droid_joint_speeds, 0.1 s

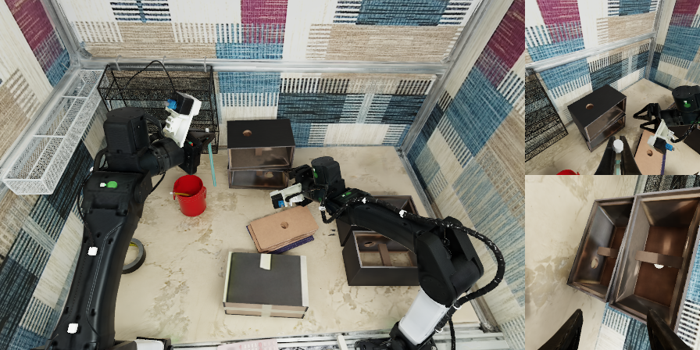R joints 28 99 69 1 -3 -90, 452 -57 170, 73 46 -51, 45 24 86, 60. L joints -7 77 98 -37 36 11, 362 160 444, 69 -68 -24, -70 -71 0, 4. Camera -118 92 888, 64 -7 -77, -7 -100 3

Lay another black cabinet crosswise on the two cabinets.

[0.00, 0.40, -0.03, 0.91, -0.14, -0.01, 0.36, 0.00, 0.00, 0.00, 0.00, 0.00, 0.00, 1.00]
